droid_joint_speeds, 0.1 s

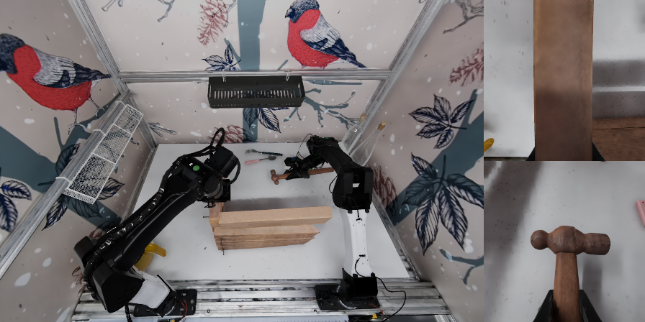R joints 1 144 127 -77 -44 -103, 470 -180 58, -5 70 -71, 98 17 9, 24. L joints -38 89 92 -75 -12 -36, 281 126 223, 35 -1 -94, 0 -100 1, 30. Camera -51 48 798, 64 -1 -77, -3 -100 -1

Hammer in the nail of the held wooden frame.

[-0.09, -0.23, -0.09, -0.20, -0.20, -0.06, 1.00, 0.00, 0.00, 0.00, 0.00, 0.00, 0.00, 1.00]
